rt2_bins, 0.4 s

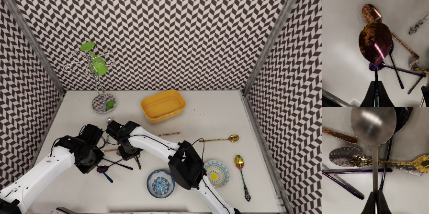R 295 91 49, 12 4 -99, 49 -87 2, 6. L 233 245 101, 19 8 -98, 74 -67 9, 4. Camera -88 -41 889, 62 0 -78, 0 -100 0

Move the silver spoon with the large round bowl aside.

0 145 87 137 132 123 124 255 124 82 129 125 129 107 255
